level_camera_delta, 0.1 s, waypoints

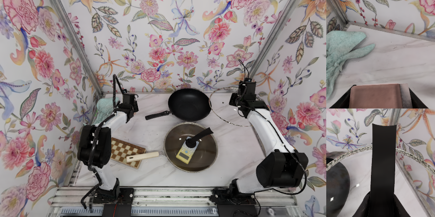R 414 607 559, 34 60 73, 92 -5 -39, 33. L -235 733 623, -23 61 76, 96 1 29, 69. Camera 885, -1 77 63, 100 1 0

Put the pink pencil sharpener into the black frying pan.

R500501500501500500467 L556462509504517500459
